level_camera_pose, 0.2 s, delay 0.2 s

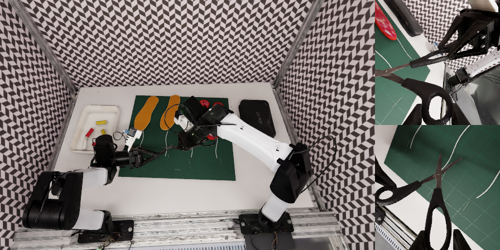R -11 706 357, -43 90 4, 78 35 53, 29. L -124 734 329, 99 7 13, 13 -81 -57, 34. Camera 877, 1 84 54, 100 -1 0
R497676339457590504578535553029 L469684332599507513513419443034

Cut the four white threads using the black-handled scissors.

R497678337458591498577537553000 L469684331599506512512420441000
